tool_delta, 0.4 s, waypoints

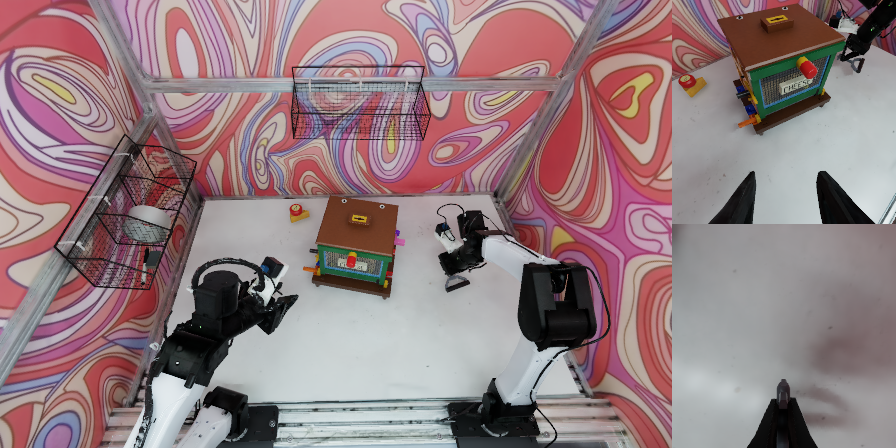R 332 850 522, -12 95 30, 93 0 36, 8. L -115 647 332, 55 51 66, 78 -2 -63, 42. Camera 905, 0 77 63, 100 1 0

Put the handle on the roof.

R504500488500500500492 L500500500500500500501
